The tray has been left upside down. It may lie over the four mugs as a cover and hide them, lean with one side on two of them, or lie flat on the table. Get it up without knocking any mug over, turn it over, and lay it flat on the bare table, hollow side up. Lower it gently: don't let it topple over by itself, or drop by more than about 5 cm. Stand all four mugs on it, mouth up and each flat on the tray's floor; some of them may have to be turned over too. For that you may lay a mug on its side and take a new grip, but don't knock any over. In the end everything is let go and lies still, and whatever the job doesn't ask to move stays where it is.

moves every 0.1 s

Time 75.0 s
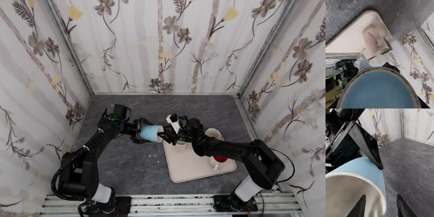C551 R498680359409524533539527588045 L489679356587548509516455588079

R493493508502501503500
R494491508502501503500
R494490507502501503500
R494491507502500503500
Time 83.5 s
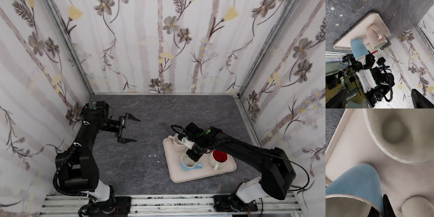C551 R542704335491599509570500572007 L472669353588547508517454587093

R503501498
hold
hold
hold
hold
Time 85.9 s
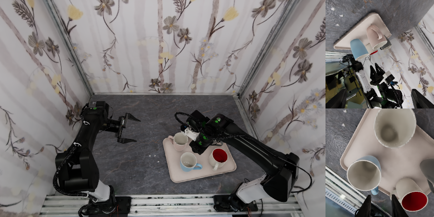C551 R542682334490599510571500571030 L472669353588547508517454587093

R504498498
R502498499
R501498500
R500498501
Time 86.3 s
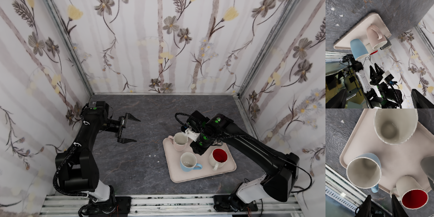C551 R543682333492599508571500571030 L472669353588547508517454587093

R499498501
R499498501
hold
hold
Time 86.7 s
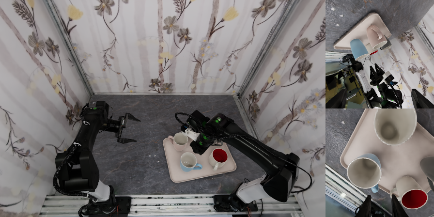C551 R543681333491599509571500571030 L472669353588547508517454587093

hold
hold
hold
hold
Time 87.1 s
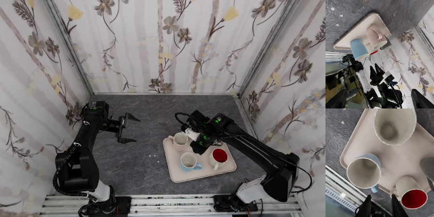C551 R543681333491599509571500571030 L472669353588547508517454587093

hold
hold
hold
hold
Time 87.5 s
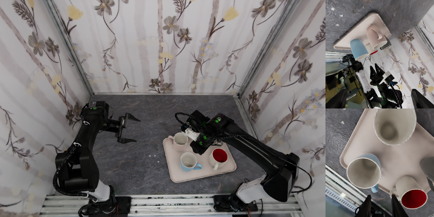C551 R543681333492599509571500571030 L472669353588547508517454587093

hold
hold
hold
hold
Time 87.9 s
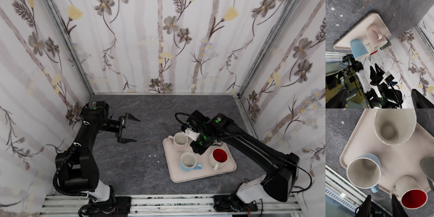C551 R543681333492599509571500571030 L472669353588547508517454587093

done
